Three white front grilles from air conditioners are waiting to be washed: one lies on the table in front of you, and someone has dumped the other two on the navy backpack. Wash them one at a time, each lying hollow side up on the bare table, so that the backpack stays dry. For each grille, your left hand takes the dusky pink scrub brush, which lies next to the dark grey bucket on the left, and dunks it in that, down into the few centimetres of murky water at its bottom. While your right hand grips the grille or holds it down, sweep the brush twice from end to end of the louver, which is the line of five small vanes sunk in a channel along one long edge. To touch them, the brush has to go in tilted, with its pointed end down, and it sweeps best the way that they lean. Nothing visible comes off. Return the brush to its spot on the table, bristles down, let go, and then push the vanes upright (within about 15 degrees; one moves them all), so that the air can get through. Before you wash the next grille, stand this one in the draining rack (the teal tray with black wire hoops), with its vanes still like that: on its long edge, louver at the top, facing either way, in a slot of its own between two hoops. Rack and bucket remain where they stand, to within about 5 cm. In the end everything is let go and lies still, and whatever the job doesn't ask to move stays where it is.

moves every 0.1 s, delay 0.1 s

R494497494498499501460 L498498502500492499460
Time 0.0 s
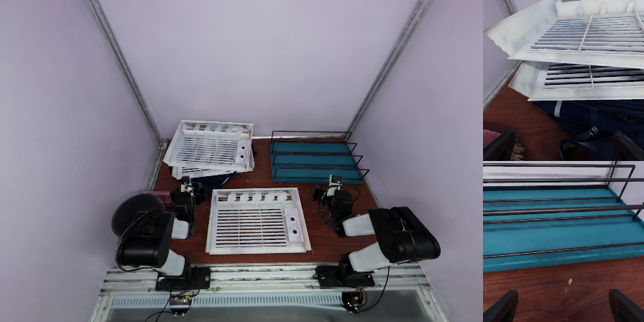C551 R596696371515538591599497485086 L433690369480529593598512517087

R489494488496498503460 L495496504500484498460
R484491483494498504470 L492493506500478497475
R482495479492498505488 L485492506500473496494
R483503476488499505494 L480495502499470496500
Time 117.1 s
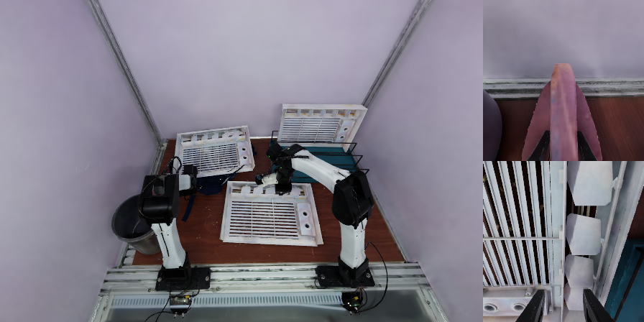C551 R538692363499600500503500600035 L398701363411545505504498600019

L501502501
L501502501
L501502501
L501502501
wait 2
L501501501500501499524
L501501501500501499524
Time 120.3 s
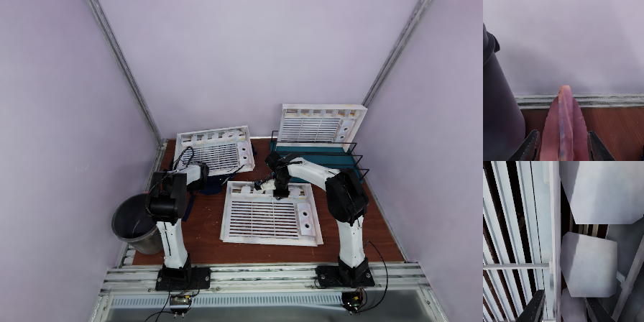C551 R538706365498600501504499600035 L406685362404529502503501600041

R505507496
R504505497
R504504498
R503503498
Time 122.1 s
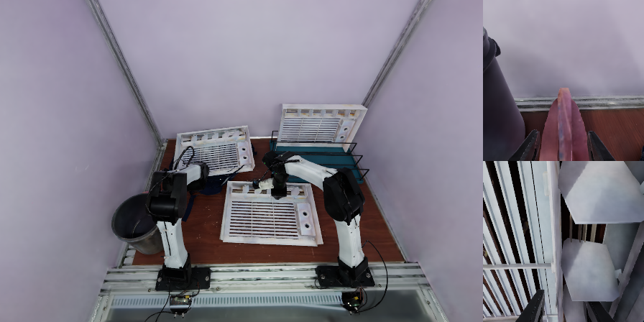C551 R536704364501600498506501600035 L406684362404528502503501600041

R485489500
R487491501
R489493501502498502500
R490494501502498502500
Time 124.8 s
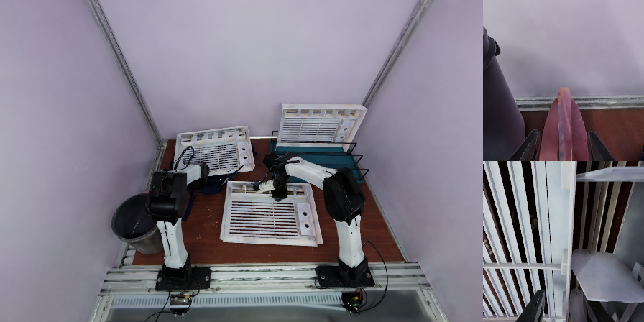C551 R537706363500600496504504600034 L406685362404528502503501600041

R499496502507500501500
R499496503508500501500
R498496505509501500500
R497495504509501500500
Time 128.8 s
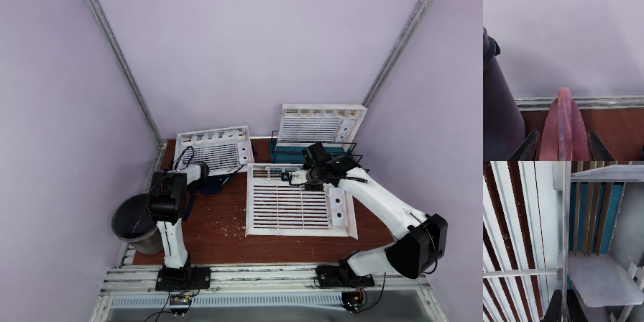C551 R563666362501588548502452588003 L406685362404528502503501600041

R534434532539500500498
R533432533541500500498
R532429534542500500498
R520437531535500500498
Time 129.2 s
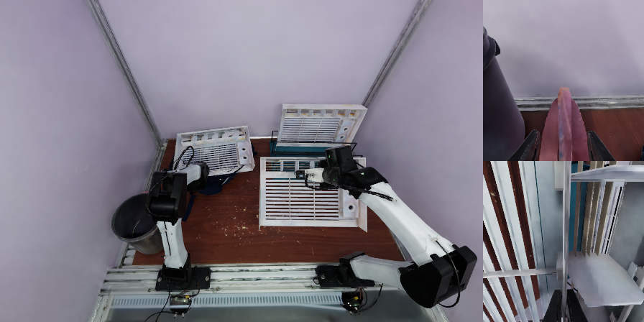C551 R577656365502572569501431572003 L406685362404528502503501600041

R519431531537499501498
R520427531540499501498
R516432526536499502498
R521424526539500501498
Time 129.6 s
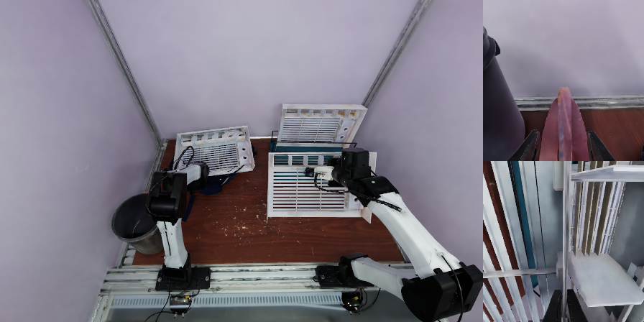C551 R585652368503560580500420560003 L406685362404528502503501600041

R512427524535499501498
R515422524539499501498
R512427520535500501498
R519420520540500500498
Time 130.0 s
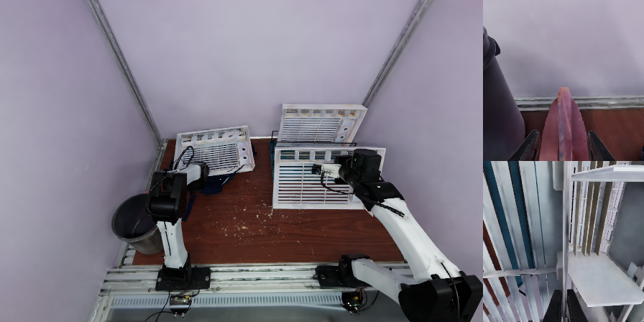C551 R589648371503551586499414551003 L406685362404528502503501600041

R513423517536500500498
R509426515533500500498
R502428512529500500498
R510422514536500500498
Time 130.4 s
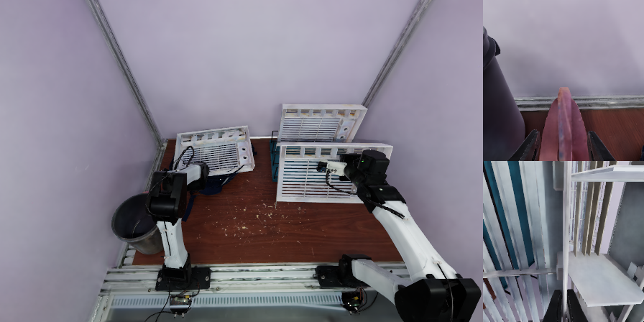C551 R593645374504542591500409542003 L406685362404528502503501600041

R511425512534500500498
R509426511533500500498
R505427508530501499498
R511419511536500498498
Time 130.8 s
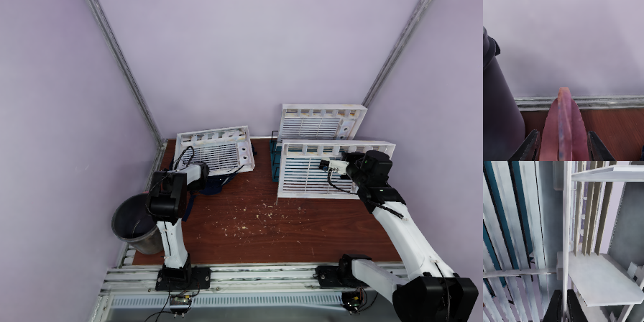C551 R595643375503536593500407536003 L406685362404528502503501600041

R512422509535500498498
R511425508533501498498
R505428506530501498498
R511422509536500498498
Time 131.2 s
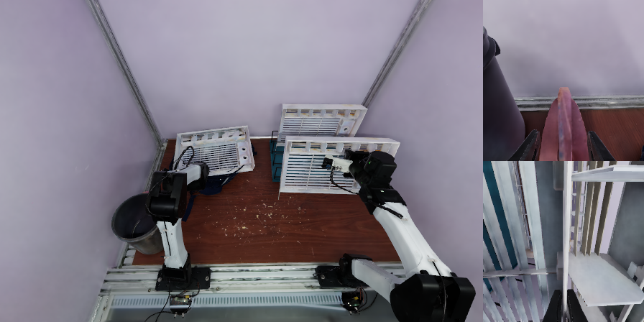C551 R598641377504529596501404529003 L406685362404528502503501600041

R511425508534500498498
R510427507532501498498
R515420508537501497498
R512422507536501497498
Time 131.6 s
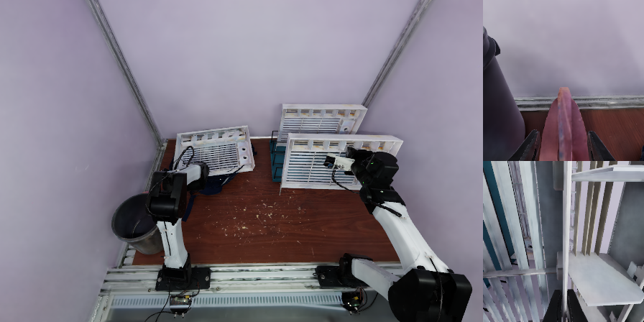C551 R600639379503522598501402522003 L406685362404528502503501600041

R510425504533501497498
R505427500530501497498
R502428498529500497498
R501430498528500498498
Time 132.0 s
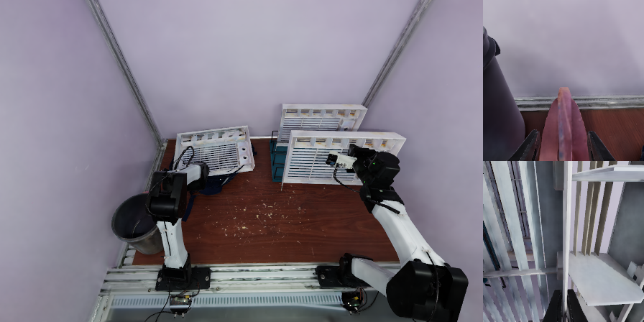C551 R602637381503515599501401515003 L406685362404528502503501600041

R502432497527501498498
R503436497525501498498
R503440497523501498498
R502445496521501497498
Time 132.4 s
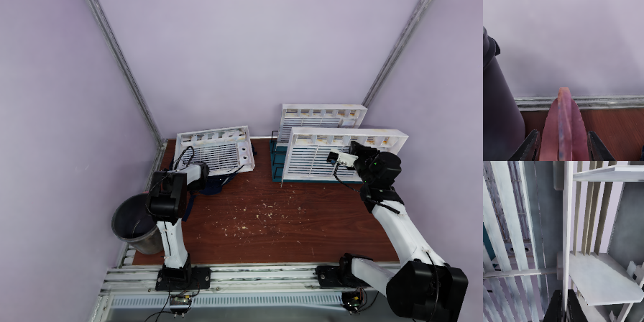C551 R602633381503509600501400509003 L406685362404528502503501600041

R501449496519501497498
R500455496517500497498
R500464497514500498498
R500474497510500498498
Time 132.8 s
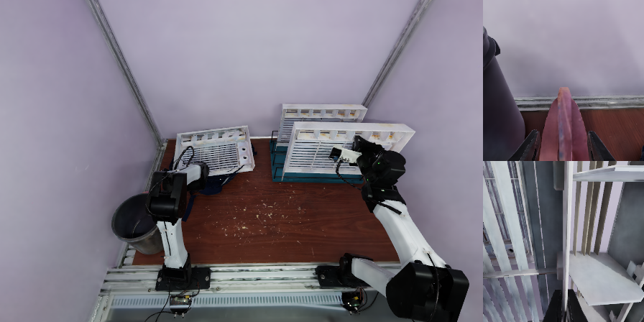C551 R603625381503499600500400499003 L406685362404528502503501600041

R500485499506501499498
R500493500503501499498
hold
hold
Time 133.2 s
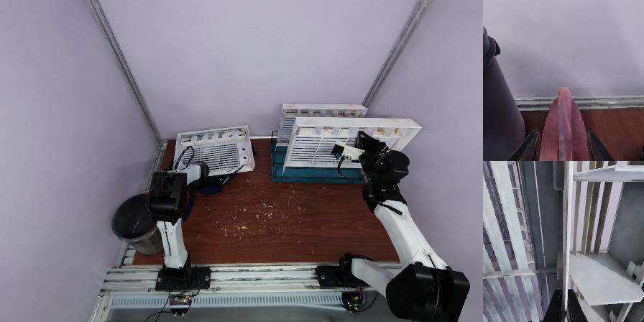C551 R602619381503492600499400492003 L406685362404528502503501600041

R500502500
R501503500
R501503500
R501503500
R501503500
R501503500
R501503500
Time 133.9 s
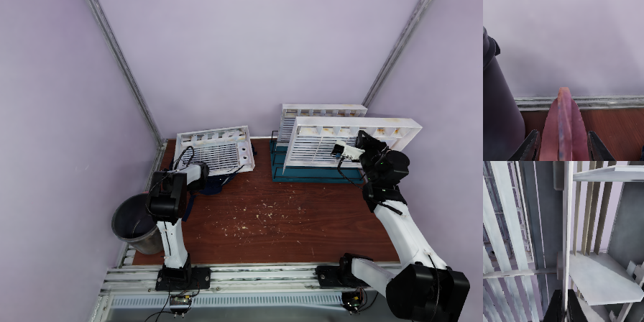C551 R603619381504491600499400491003 L406685362404528502503501600041

R500503501
R500503501
R501503514
R501503528
R502503541
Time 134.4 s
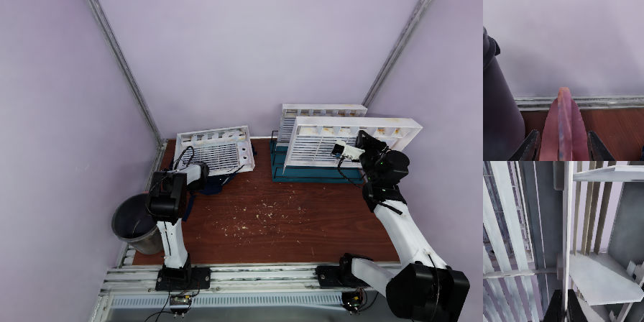C551 R603620382504492600499400492003 L406685362404528502503501600041

R501500545
R501496543503499500498
R500491542504499499498
R500489542505499499498
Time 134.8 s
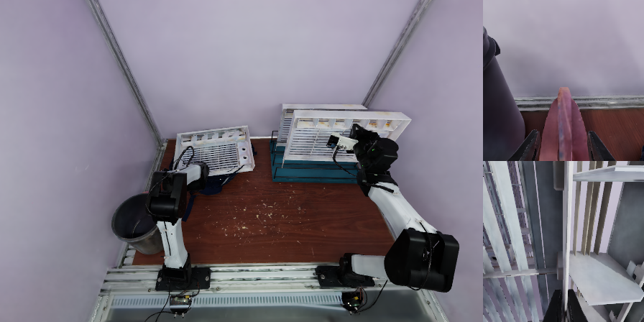C551 R604623396504495600499400495003 L406685362404528502503501600041

R499489542504499499498
R499491542504499500498
R499494542503499500498
R499496542
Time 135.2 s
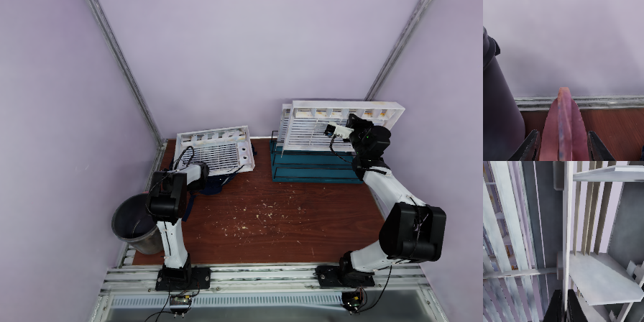C551 R605621410504493600499400493003 L406685362404528502503501600041

R499498543
R499508536
R498517530
R497530518
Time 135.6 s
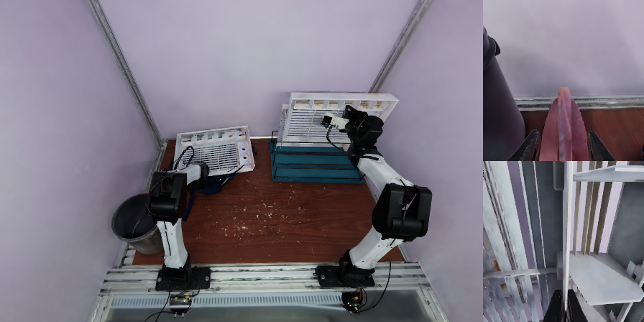C551 R606622423504491600499400491003 L406685362404528502503501600041

R497536512
R497538507500499500498
R496543506499499500498
R496549508497499500498
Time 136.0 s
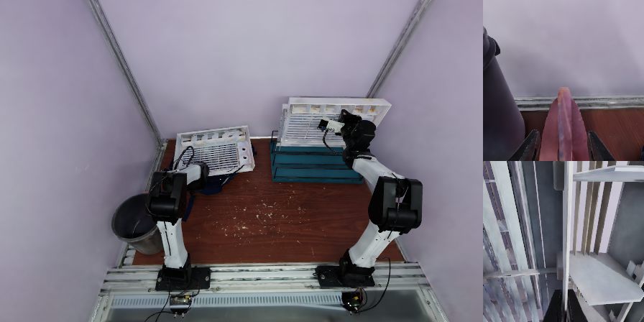C551 R606631426504492600499400492003 L406685362404528502503501600041

R496551509495499500498
R496541507495499500498
R496536505495498500498
R496530504497499500498
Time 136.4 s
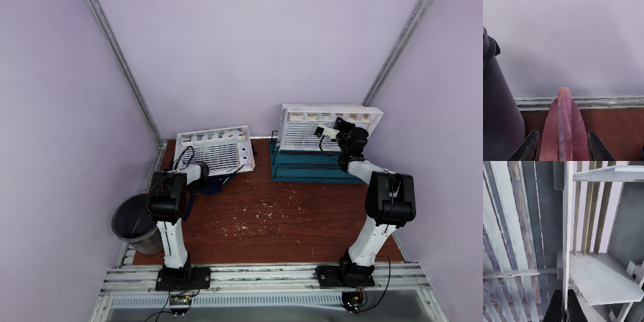C551 R606643429504496600499400496003 L406685362404528502503501600041

R496529504497499500498
R496530504496498501498
R496531504495499501498
R496531503495499501498
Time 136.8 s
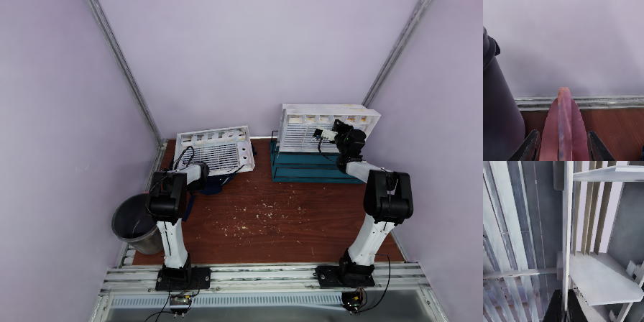C551 R606646430504496600499400496003 L406685362404528502503501600041

R497529502495499501498
R497528502496499500498
R497528502495499500498
R497528502495499500498
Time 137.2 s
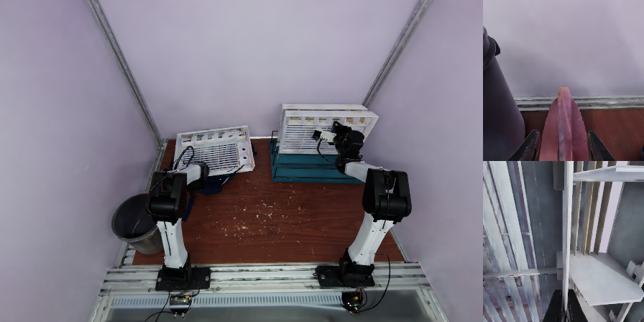C551 R606650431504498600499400498003 L406685362404528502503501600041

R497528502495499500498
R497527502495499500498
R497527502495499500498
R497527502495499500498
R497527502495499500498
R497527502495499500498
R497525502496499501498
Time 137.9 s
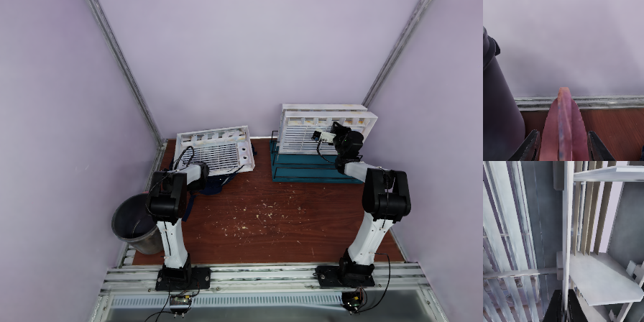C551 R606652431504499600499400499003 L406685362404528502503501600041

R497518501497499501498
R497506500
R497502500
R497502500
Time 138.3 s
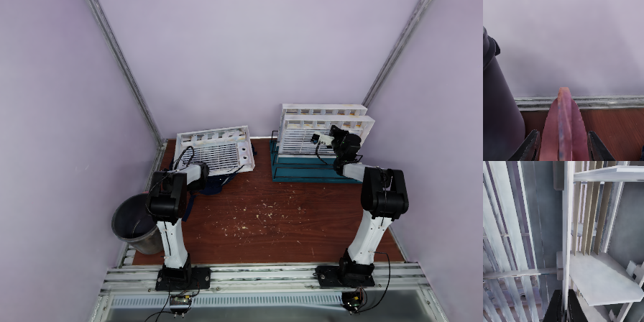C551 R606656431504501600500400501003 L406685362404528502503501600041

R497502500
R498502500
R498502500
R498502500
R498502500
R499502500
R498502500
R499502500
R499502500
R499502500
R499502500
R499502500499500500532
R499502500499500500532
R500505500497500500521
R505515500493501501500
R507516500492502501500
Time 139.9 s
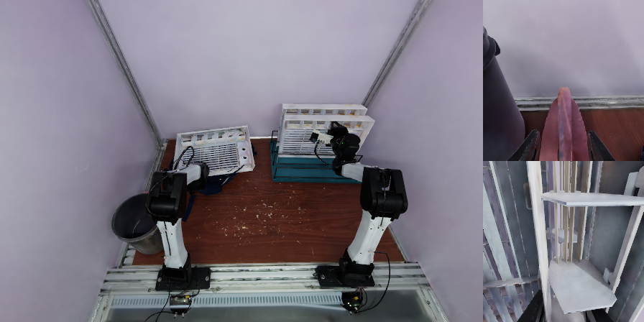C551 R603652431502495600499400495033 L406685362404528502503501600041

R507516500492502501500
R505514490493501501500
R503510481495501500500
R502506472496501500500
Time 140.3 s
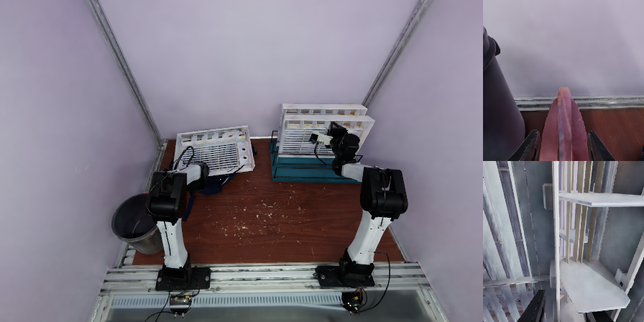C551 R603655430502500600499400500033 L406685362404528502503501600041

R502500468
R502495469
R502495471
R501497475
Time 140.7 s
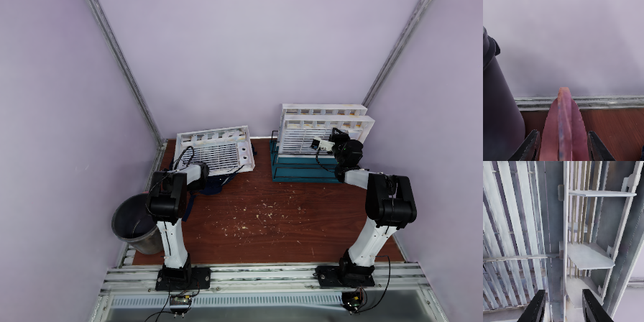C551 R603656421503503600500400503033 L406685362404528502503501600041

R501499479
R502499483
R502499485
R502498486
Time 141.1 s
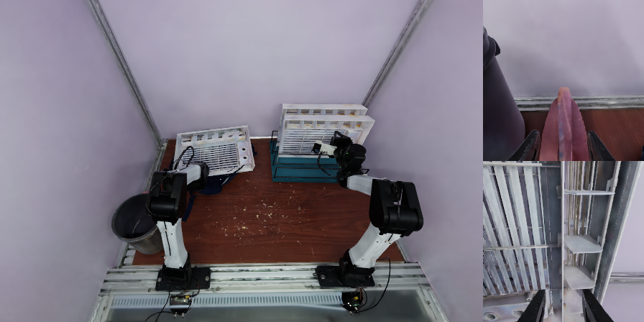C551 R603655415503503600500400503033 L406685362404528502503501600041

R501499487
R501499487
R502500487
R502500490
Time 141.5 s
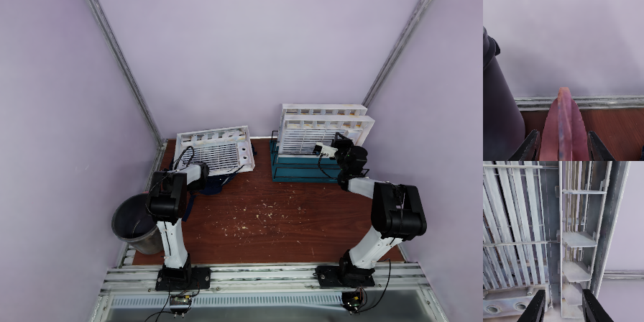C551 R603655412503502600500400502033 L406685362404528502503501600041

R502500493
R502500495
R502501496
R502501496
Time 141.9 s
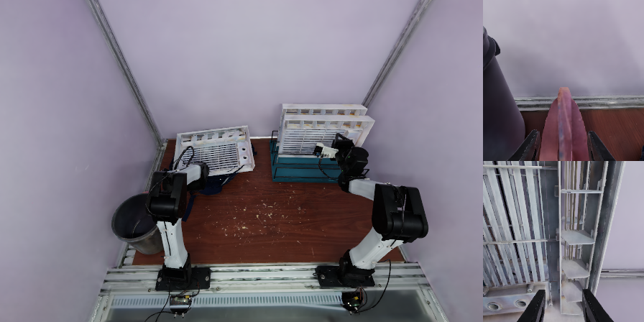C551 R603655411503502600500400502033 L406685362404528502503501600041

R502501496
R502501497
R501500498
hold
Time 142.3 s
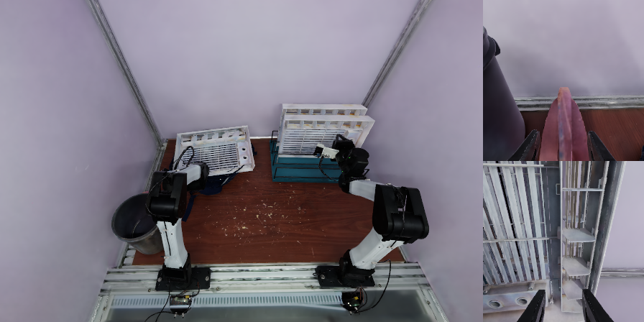C551 R604655410503502600500400502033 L406685362404528502503501600041

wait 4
R486502501498501504500
R471503501496501509500
R460505502494502513500
R455507502492502515500
R460509503491505516500
